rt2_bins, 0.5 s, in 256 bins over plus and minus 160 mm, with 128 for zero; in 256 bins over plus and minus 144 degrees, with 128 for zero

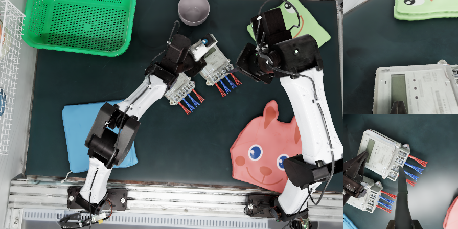R 416 -139 222, 19 12 -97, -42 -89 -19, 18. L 511 -40 64, 48 -67 -57, -82 -58 -1, 0. Camera 175 59 940, 13 1 -99, 4 -100 0

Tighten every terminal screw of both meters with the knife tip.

0 129 137 127 115 128 182 255 128 128 128 128 128 128 255
